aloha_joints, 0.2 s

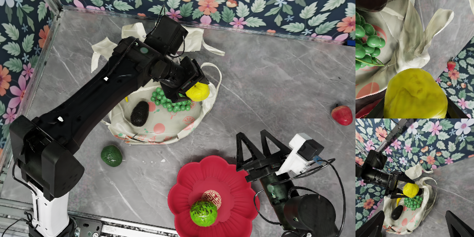R joints 29 53 18 30 0 36, 300 -149 218, 88 46 -12, 32 -76 -57, 88. L joints -26 127 115 -53 31 -67, 433 -3 143, 8 -61 -79, 53 -64 55, 65. Camera 166 1 732, 28 6 -96, 16 -99 -1
[-0.451, 2.222, 2.005, -0.918, 0.547, -1.174, 0.70, 0.498, 0.926, 0.307, 0.515, 0.007, 0.624, 0.94]

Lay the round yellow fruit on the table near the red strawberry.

[-0.517, 2.147, 1.935, -0.682, 0.757, -1.232, 0.26, 0.499, 0.929, 0.309, 0.520, 0.010, 0.626, 0.96]
